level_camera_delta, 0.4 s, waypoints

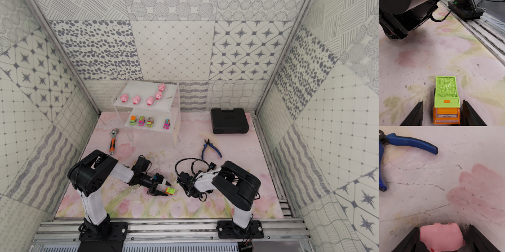R 117 888 366, 47 63 62, 80 -1 -60, 63. L -111 889 298, 88 41 -24, -27 3 -96, 50. Camera 903, 0 77 63, 100 -1 0

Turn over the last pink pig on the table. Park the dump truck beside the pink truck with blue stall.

R500497503501500499501 L498502496497498501494
